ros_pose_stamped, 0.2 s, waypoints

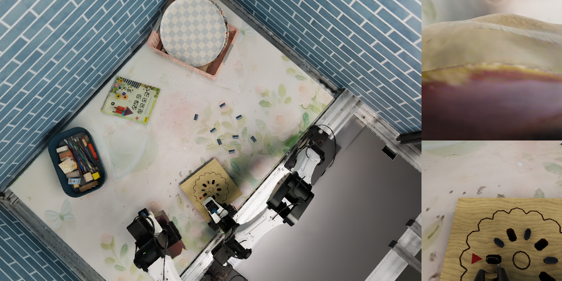R 181 67 62, 83 -17 -53, -22 -98 -3, 11. L 238 252 101, -1 0 -100, -34 -94 0, 75. Camera 239 -26 1283, 6 -7 -100, -80 -60 0
right_pose: {position: {x: 0.1808, y: 0.0665, z: 0.0621}, orientation: {x: 0.870, y: -0.102, z: 0.481, w: 0.041}}
right_gripper: {position: 0.0115}
left_pose: {position: {x: 0.2380, y: 0.2525, z: 0.1015}, orientation: {x: 0.985, y: -0.174, z: -0.005, w: 0.000}}
left_gripper: {position: 0.0746}

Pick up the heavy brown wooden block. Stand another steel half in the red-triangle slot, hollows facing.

right_pose: {position: {x: 0.1859, y: 0.0650, z: 0.0568}, orientation: {x: 0.869, y: -0.106, z: 0.481, w: 0.048}}
right_gripper: {position: 0.0086}
left_pose: {position: {x: 0.2382, y: 0.2523, z: 0.1015}, orientation: {x: 0.985, y: -0.174, z: -0.005, w: 0.000}}
left_gripper: {position: 0.0340}
